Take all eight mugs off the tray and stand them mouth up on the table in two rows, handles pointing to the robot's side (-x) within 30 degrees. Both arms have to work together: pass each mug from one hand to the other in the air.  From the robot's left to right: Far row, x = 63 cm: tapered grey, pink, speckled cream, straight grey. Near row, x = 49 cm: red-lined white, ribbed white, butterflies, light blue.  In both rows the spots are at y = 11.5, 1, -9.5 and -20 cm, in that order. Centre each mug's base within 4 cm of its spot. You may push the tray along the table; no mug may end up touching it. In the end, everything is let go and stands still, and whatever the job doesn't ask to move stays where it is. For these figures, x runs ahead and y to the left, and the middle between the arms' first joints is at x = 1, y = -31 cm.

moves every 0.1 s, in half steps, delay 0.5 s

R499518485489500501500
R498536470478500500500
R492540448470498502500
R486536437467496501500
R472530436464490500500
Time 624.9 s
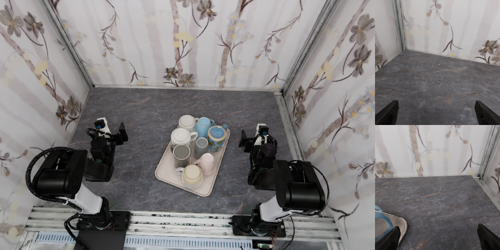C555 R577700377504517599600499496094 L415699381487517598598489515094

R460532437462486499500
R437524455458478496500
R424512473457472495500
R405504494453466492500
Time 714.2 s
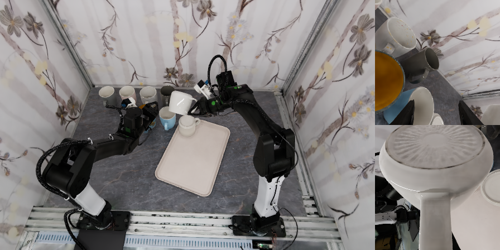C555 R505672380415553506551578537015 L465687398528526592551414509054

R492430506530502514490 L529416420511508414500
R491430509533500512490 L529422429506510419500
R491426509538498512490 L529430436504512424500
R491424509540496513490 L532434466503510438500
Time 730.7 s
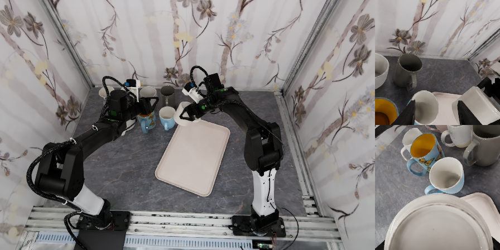C555 R499685390425564518555546570084 L467671397562524575574449456053

R473344428437512572490 L506420347546534466500
R478360426445506564490 L497446374534526474500
R485372425454502556490 L494468395524518481500
R489394438474498542490 L491476433518510487500
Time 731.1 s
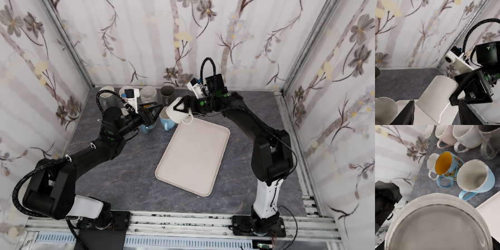C555 R494673385415549519552577536084 L475661380575499566555446436053

R493414450490494530490 L489480461513504489500
R490418467505492524490 L490482480510500493500
R490420476515492521490 L490486485508498494500
R490418480521492521490 L489490487506498495500
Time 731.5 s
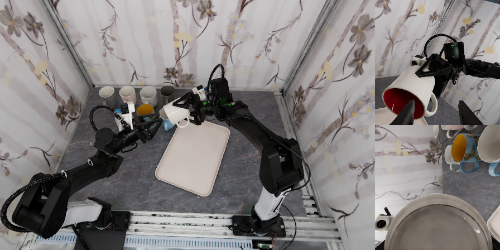C555 R493665376408535516534594494084 L477655360584479550535452420053

R490416480525490519490 L489490487504498496500
R490414480527490518490 L490490489504498496500
R490414480527490518490 L492490493
R489420483527492518490 L495496498
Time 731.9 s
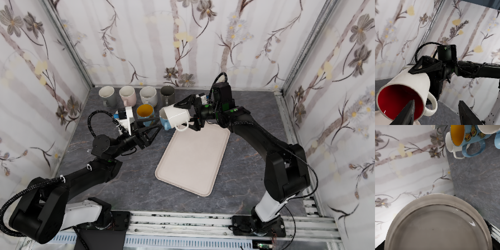C555 R493664372406530514526593474084 L478653355586475545530454417053

R491436491522494513490
R494462501516496510490 L499502503
R497486508509500504490 L500502504
R499494512 L500502504
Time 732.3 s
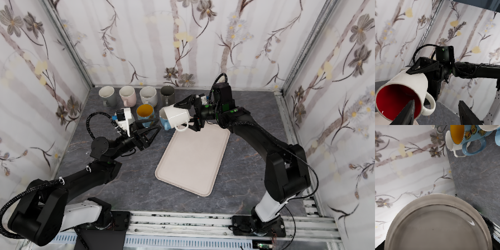C555 R493662371405529513525593474084 L477652353585472544529455416053

R499500512 L499502503
R500502509 L499502503
R500504509
R500506509
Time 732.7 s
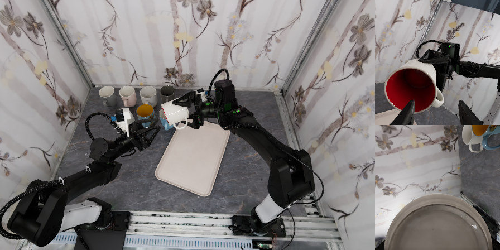C555 R492653368403521512519597484084 L477652352585471544529456415053

R502506508
R501508506
R501508506
R498508505
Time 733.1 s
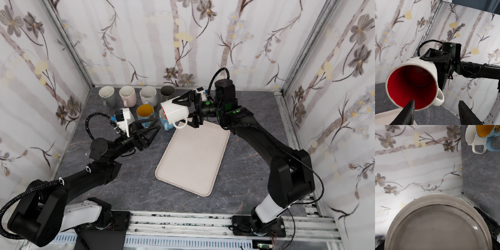C555 R492652368403520512518597486084 L477652353585471545529456415053

R500508504
R499506503
hold
hold
hold
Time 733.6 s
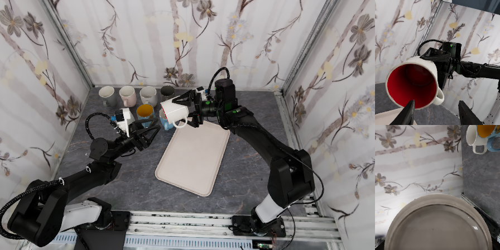C555 R491652368403520512518597486084 L477652353585471545529456415053

R489500501499504498490 L500498504499494498500
R477498503501508497490 L500494509500490496500
R458500492501508497490 L502490508502488495500
R445500480503506496490 L503486505506488495500
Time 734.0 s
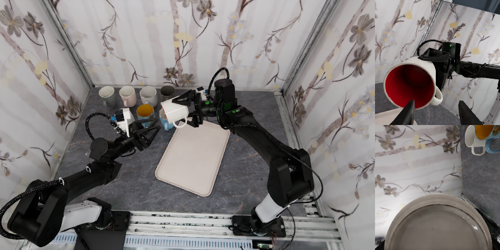C555 R491653369403520513519597486084 L477652353585471545530455416053

R445500474505502497490 L506484499509490496500
R451502473505500497490 L506482495509494496500
R465500479 L505484493510496497483
R475500486504500498490 L504484491510498497483
R487498491 L504486491510500497471
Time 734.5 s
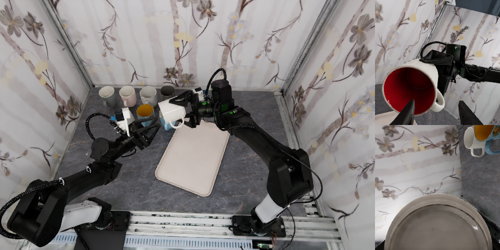C555 R488653368404522515520597485084 L476652354582471549532453418053

R494496496 L504488489508500498480
R497496499 L504488491509500500473
R497496499 L504490491509500500482
R498494501 L502492495506500499492
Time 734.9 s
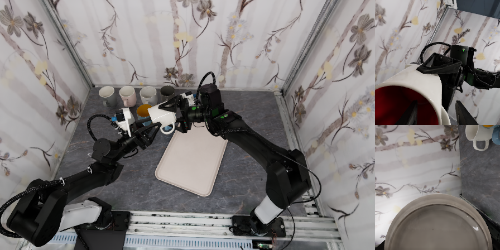C555 R479654363404524514523597487084 L477651354580469551534453418037

R498494501 L502492495504500498492
R498494501 L502492495504500498492
R498494501 L502492495
R498494501 L502494495
